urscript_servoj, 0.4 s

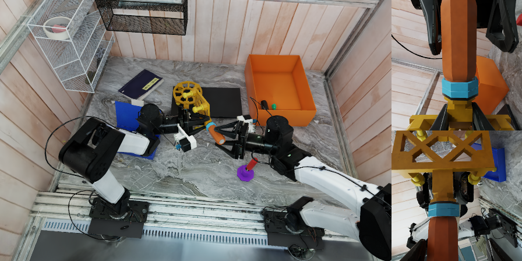R joints 37 63 29 20 -40 93, 205 -21 222, 22 96 -18, -27 -12 -96, 66. L joints -25 91 29 69 55 70, 264 23 214, 15 -99 6, -24 -9 -97, 22. Camera -186 33 894, 52 3 -85, 7 -100 1
servoj([0.6463, 1.0976, 0.5089, 0.3415, -0.6939, 1.6300]) # right
rq_move(70) # right
servoj([-0.4336, 1.5918, 0.4989, 1.2057, 0.9648, 1.2156]) # left
rq_move(193) # left

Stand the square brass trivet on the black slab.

servoj([0.6538, 1.1307, 0.5383, 0.3845, -0.6777, 1.6379]) # right
rq_move(255) # left
